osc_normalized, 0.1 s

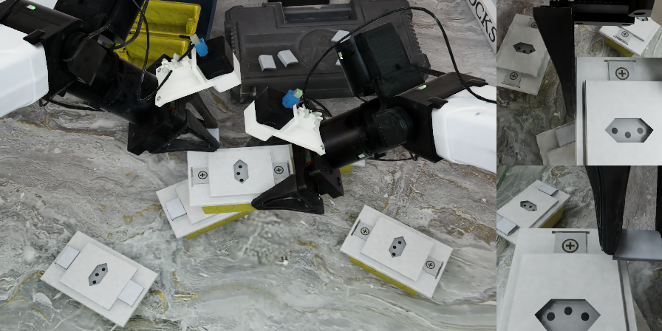R 260 -17 148, -6 85 -53, 100 7 -1, 77. L 293 44 182, 1 -72 -69, -100 -6 4, 26. Camera -110 3 746, 54 -1 -84, -1 -100 1

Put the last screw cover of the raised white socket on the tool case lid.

[-0.017, -0.003, 0.002, 0.001, 0.002, 0.036, 0.18, 0.045, -0.011, -0.013, 0.000, -0.003, 0.024, 1.00]
